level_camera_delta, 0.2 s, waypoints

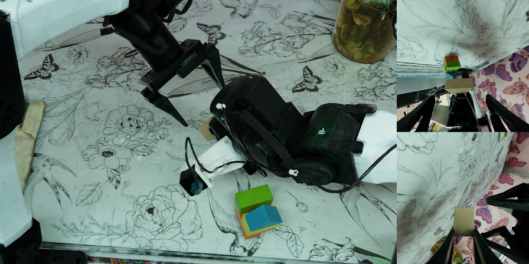R 45 540 368, -34 66 67, -59 -70 40, 29. L 10 524 404, 58 73 -36, 73 -28 62, 85. Camera 701, 1 83 55, 100 -1 0

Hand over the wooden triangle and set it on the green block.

R514487478487509498472 L461490480498500501501
